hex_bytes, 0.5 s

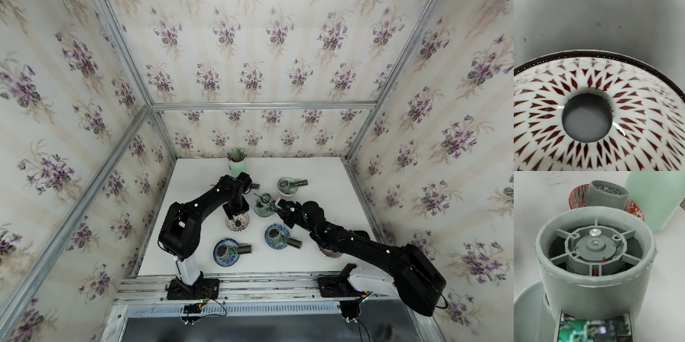R 103 725 407, -65 37 66, 56 -34 75, 36. L -85 795 404, 1 100 0, 86 -1 51, 48. Camera 896, 0 76 65, 100 -1 0

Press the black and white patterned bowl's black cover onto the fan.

800800800800800800FFF7FB7F67FE7F680E80D7A8
